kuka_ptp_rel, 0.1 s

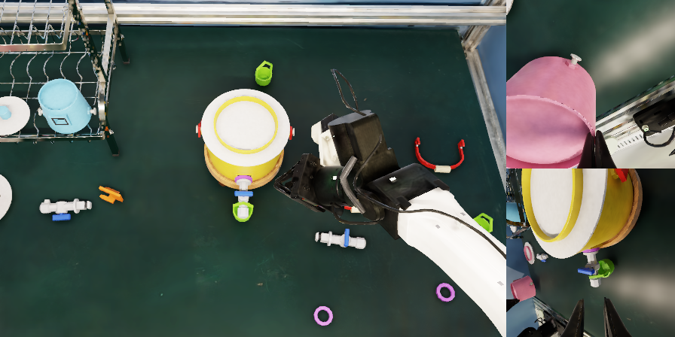R joints 25 83 55 -27 -24 45, 306 -94 147, 32 59 -74, -12 -75 -65, 20. L joints 45 74 55 -73 0 81, 134 437 117, -3 -3 -100, -58 -81 4, 3. Camera -4 4 866, 43 -6 -90, -3 -100 5

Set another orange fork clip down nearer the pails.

R: PTP_REL {A1 1.46, A2 0.22, A3 0.46, A4 1.35, A5 0.19, A6 -2.31}
R: GRIP(19.7)
L: GRIP(0.0)
